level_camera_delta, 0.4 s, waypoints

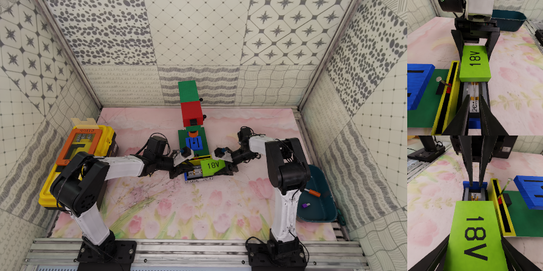R 49 828 452, -83 54 -12, -17 -4 98, 67. L -59 802 435, 84 53 14, 17 -1 -98, 16. Camera 883, 0 80 60, 100 0 0

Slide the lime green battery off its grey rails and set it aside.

R509502499497502497460 L481489490501503498500
